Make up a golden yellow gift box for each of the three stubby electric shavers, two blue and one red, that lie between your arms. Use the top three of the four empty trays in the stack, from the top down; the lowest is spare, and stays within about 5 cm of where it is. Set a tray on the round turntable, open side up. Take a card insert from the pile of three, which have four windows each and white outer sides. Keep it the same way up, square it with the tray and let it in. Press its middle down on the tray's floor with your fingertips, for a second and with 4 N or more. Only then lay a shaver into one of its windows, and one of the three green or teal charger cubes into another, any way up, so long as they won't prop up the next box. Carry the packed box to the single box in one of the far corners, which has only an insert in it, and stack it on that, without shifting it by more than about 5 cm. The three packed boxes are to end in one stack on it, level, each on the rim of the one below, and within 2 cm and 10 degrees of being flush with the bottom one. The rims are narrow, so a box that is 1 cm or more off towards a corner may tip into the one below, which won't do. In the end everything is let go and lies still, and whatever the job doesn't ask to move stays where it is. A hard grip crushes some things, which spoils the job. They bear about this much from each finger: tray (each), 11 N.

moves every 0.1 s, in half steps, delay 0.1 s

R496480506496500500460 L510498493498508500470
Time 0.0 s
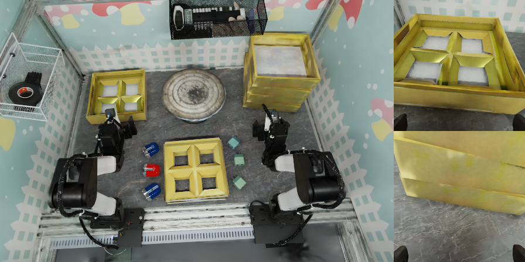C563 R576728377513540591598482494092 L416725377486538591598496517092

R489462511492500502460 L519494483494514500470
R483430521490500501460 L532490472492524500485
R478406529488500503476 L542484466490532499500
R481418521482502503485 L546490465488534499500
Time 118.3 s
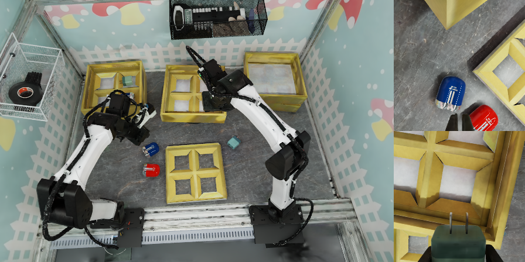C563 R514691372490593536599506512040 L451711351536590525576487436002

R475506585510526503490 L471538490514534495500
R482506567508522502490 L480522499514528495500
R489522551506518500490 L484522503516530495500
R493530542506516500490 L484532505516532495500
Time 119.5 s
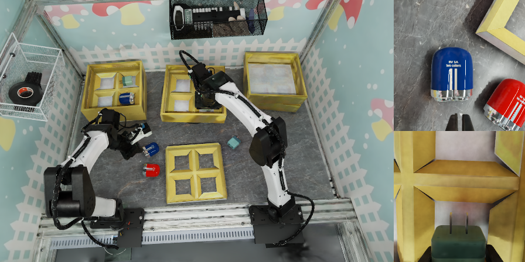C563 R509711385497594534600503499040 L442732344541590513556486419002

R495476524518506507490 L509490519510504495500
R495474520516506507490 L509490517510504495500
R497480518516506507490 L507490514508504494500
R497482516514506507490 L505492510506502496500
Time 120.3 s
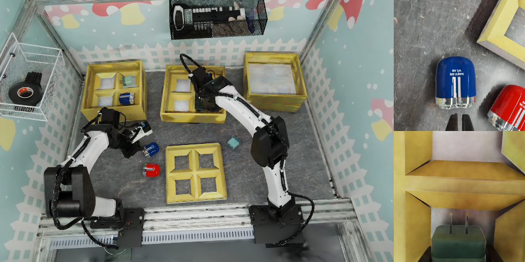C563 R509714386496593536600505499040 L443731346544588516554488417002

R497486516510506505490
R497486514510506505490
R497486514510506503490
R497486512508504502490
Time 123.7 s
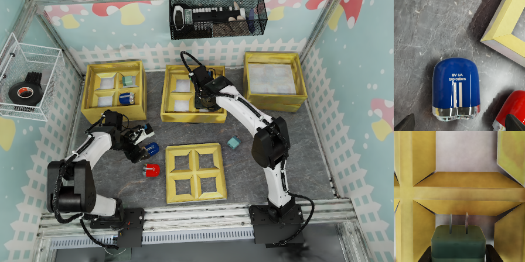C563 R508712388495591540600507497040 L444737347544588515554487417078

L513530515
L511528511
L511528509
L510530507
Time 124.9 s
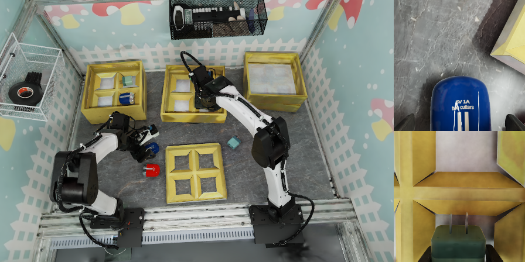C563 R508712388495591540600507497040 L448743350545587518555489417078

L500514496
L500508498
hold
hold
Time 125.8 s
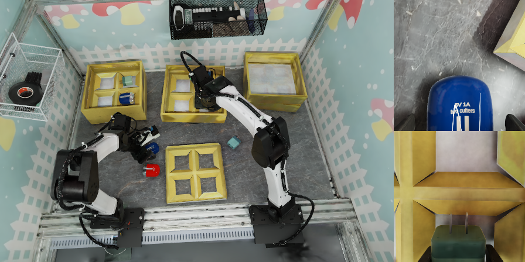C563 R508712388495591540600507497042 L448744349544588517555489417071

R500502500500500500509 L500500500500500500482
L500498500500500500491
L500498500500500500491
L500500500500500500491
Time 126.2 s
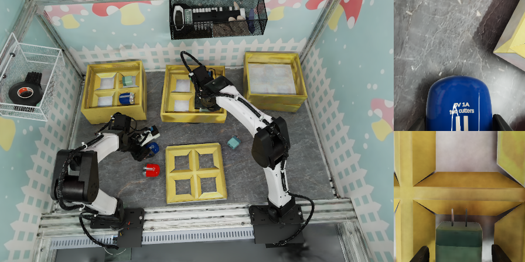C563 R508712388495591540600507497052 L448744349544588517555489417055

R500482496
R500462492
R503432484 L498478498
R506416474 L494458498
R518412467496500496500 L489422491502496500490
R532416464493500492500 L484388493506494498490
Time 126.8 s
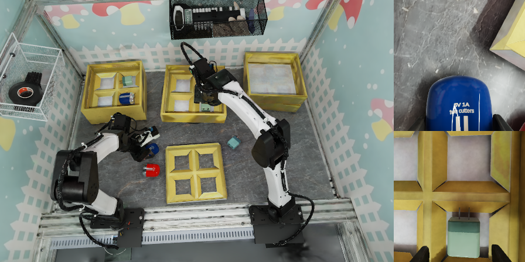C563 R508700389492589544599510498052 L448743348543589515555487417055

R560452476491502489500 L484374493510486499490
R581486489491502485500 L485380489508476496490
R602522500487502483500 L485396479504470496490
R574526501489500485500 L487430481498476498490
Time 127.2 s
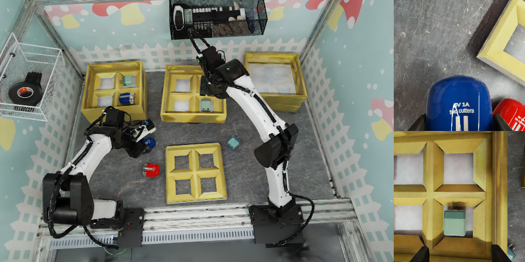C563 R518689388495589545600508495052 L447725347543587524561492421055

R562516506495496490500 L496428496500474500490
R560510510496494492500 L507420510500472500490
R571512516498494492500 L515402519504468500490
R555508517 L513416517506476500490
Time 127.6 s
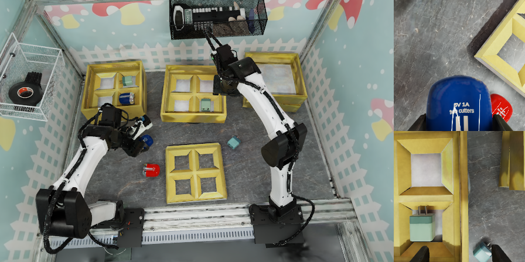C563 R527690390499590543600504494052 L447717346539588527569491428055

R553514521500496496500 L515420519506474500490
R549520523500494496500 L517424521504470502490
R559526526500494496500 L526410530504468502490
R545520521 L516428527506474502490
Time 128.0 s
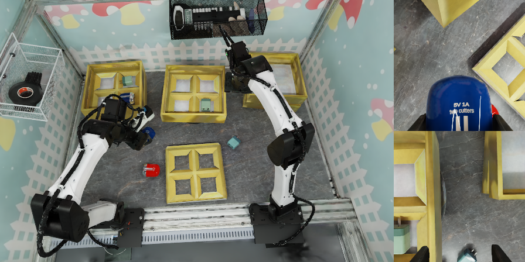C563 R540692394503590543600501493052 L452704350535588533577494436055

R541534519 L516436533504470502490
R531550516502494498500 L520442535500466504490
R537570514500494498500 L531430548502462504490
R525550516 L520440539506470502490
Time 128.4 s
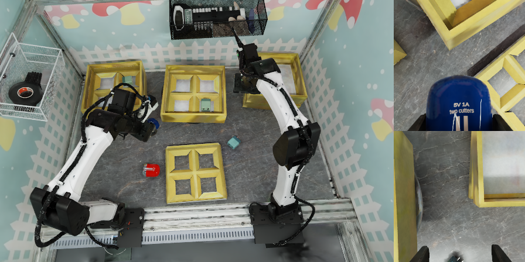C563 R547697396505590543600499492052 L456697354529589536583495445055

R524538540506494502500 L517450543506466502490
R518528559508494502500 L523458549504464504490
R522540569506494502500 L538454566506462504490
R519546581502494502500 L546462575506462502490
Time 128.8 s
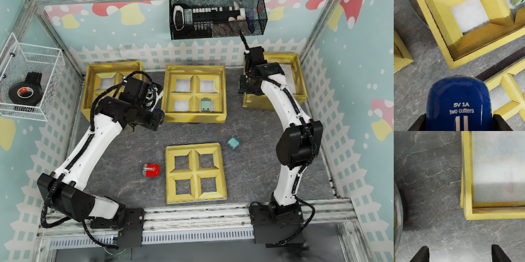C563 R553701401505589546600499492052 L462691361522589539590497456055

R511546587500492502500 L540472575506460504490
R505538588500492502500 L537478576506458504490
R500536570498492502500 L538486574506460504490
R497546546494492502500 L538492574506460504490
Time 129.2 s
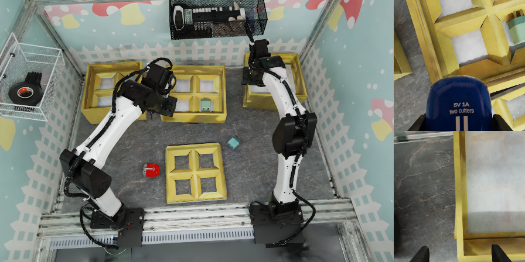C563 R557703417504586551600500492052 L473690374513590542596499473055

R496558528488492501500 L536496574506462504490
R493558512486494501500 L532510568506464506490
R494550506488496501500 L526526562506466506490
R494544498488496501500 L517528547504470506490
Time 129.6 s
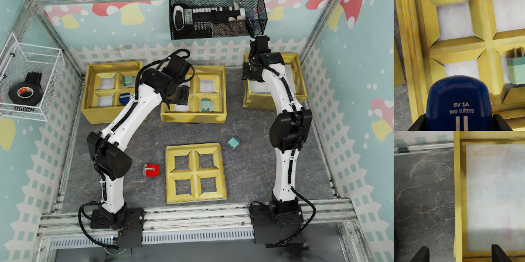C563 R558705421503586551600500494052 L481693384506590544599500486055

R494540498490496501500 L502534532506478504490
R494540498490496501500 L493532520508484502490
R494540498490496501500 L489518513510490503490
R494540498490498501500 L493504516512494499490
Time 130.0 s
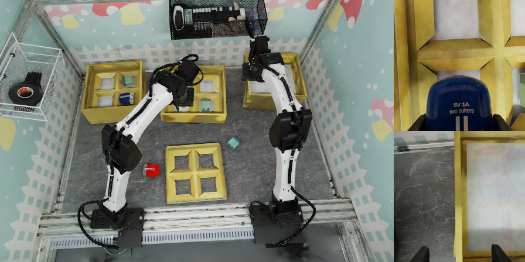C563 R558705421503586551600500494052 L483705386499592539600504494055

R496534498492498500500 L497486522518494495490
R498520496 L497488520518496495490
R498506496 L495480516518496497490
L495470518518496495490
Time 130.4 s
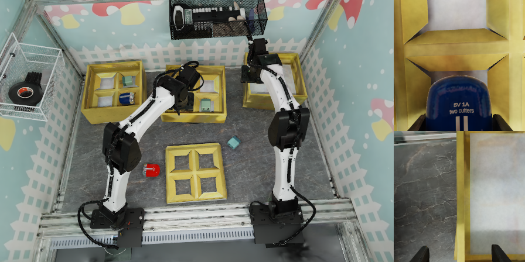C563 R557710421502588547600500495052 L483712387498592538600505495055

L495468516518496495490
L495474514516496497490
R500496500 L493480512514496499490
R500494500 L493484510512496499490
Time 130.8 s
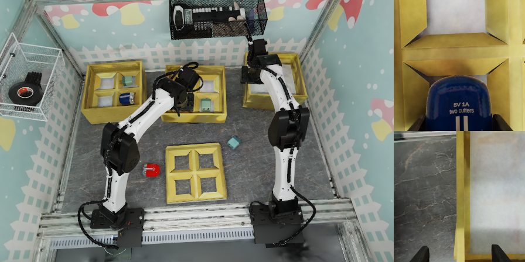C563 R557711420502589546600500495052 L483712388499591541600503496055

R498492502 L494486508510498501490
R498492502 L494482506510498501490
R498492502 L494478506510498501490
R498492502 L492478506508498500490
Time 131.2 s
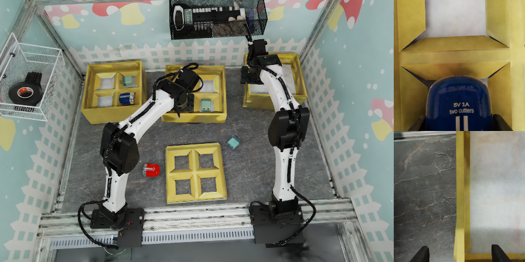C563 R557711420502589546600500495052 L483713388499590543600503496055

R498492502 L492478504508498500490
R498492502 L492478504508498500490
R500492502 L492478504508498500490
R500492502 L492478504506498500490
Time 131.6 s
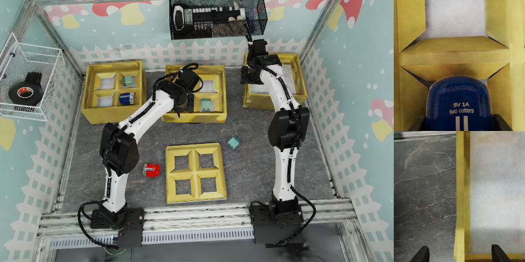C563 R557711420502589546600500495052 L483713388499590543600503496055

R500492502 L494480504
R500492502 L496482504
R500492502 L498484504
R500492502 L498488504
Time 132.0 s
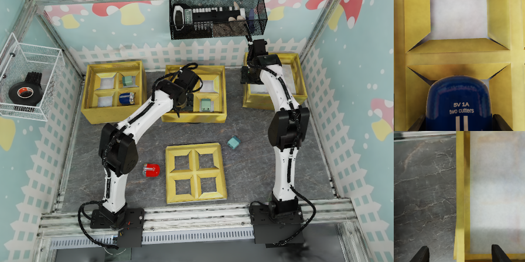C563 R557711420502589546600500495052 L482712388498589545600503497055

R500492502 L500492502
R500492502 L500496502
R500492502 L500496502
R500494502 L500496502
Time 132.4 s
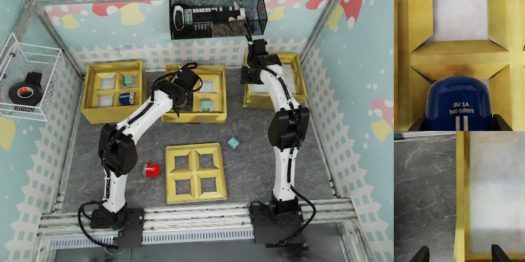C563 R557711420502588547600500495052 L482711388498589545600503497055

L500496502
L500496502
L502496502
L502496502
hold
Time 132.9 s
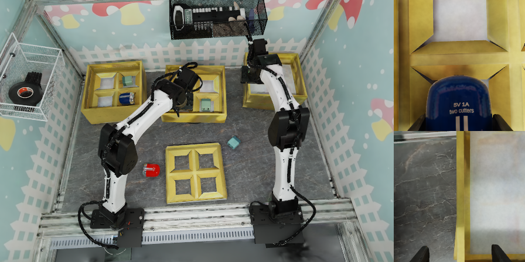C563 R557710420502588547600500495052 L482711388499589545600503497055

hold
hold
hold
R500516506498500500476 L500502500500500500514
R501534512496500500476 L500502500500500500512
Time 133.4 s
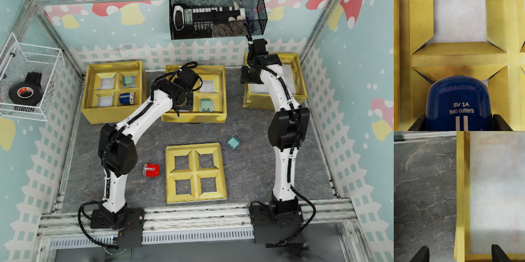C563 R557710420502588547600500495041 L482710388499589546600503497057

R501558520494500500488 L500480494500500500509
R502586526490500499500 L501458488
R502604526488502499500 L499432482
R505610522486502499500 L498420474
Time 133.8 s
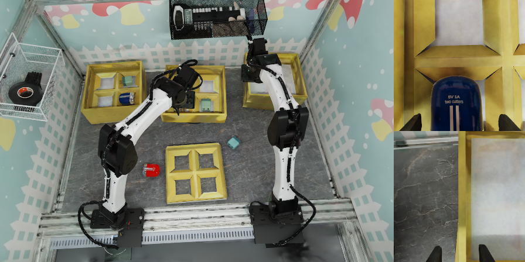C563 R557712423502588548600500496029 L483706389499588547600502497066

R507590516490502499500 L496438470496500504500
R507582516492502500500 L494450460492510507500
R509582517492502500500 L493464453489518511500
R509584511490502499500 L495484456491534511500
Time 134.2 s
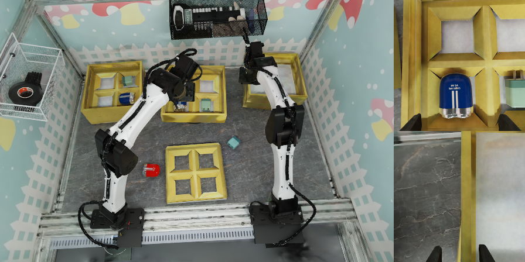C563 R556718426502587548600501496029 L483691386501587549600501495066

R510580503488502499500 L498498460493548512500
R510568499488502497500 L504510462495556510500
R508560496488502497500 L512518473498562508500
R508562494488502497500 L517522481500564506500
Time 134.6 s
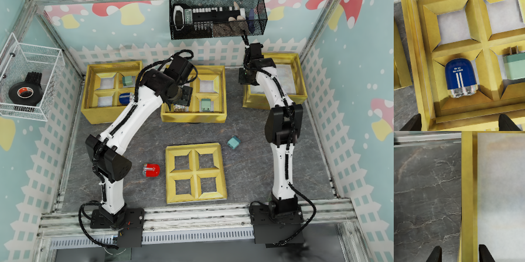C563 R556720427502588548600501496029 L481688380506588548597506477066

R508562494488502499500 L519522487502564506500
R508556494488502499500 L515516489504564504500
R508540494492500500500 L515512489504564502500
R504518496 L515512487504566500500
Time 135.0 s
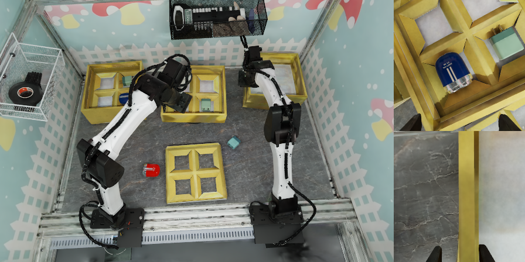C563 R557727427502589545600500495029 L482689377516588546587510451066

L517514487504566500500
R498488502 L517518485504566500500
R498486502 L519520483504568500500
R498488500 L519520483504568498500
